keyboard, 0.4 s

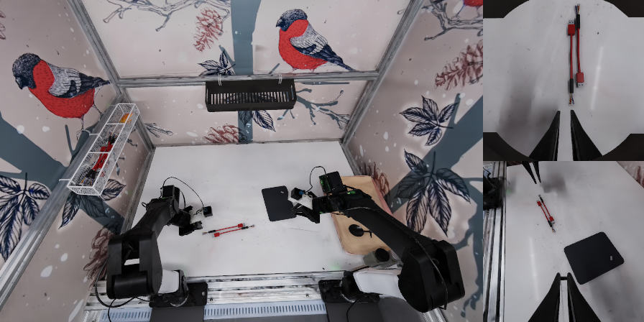R 200 748 359, -69 71 16, 24 2 97, 12. L -186 828 335, 45 88 12, 21 2 -98, 15. Camera 891, -1 77 64, 100 1 0

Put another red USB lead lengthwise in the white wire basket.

R> x12 L> x1
